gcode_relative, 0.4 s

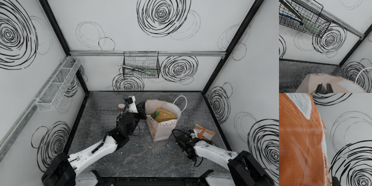R 205 -376 126, 40 -88 -27, 12 -24 96, 15. L 355 41 329, 91 -42 0, -37 -78 50, 6. Camera -75 64 892, 67 0 -74, 0 -100 1

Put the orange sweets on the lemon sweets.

T1 G91 G1 X-9.7 Y-19.4 Z-39.8 A0.1 B-0.2 C-3.9 S15.3
T2 G91 G1 X0.0 Y0.0 Z0.0 A0.0 B0.0 C0.0 S2.8
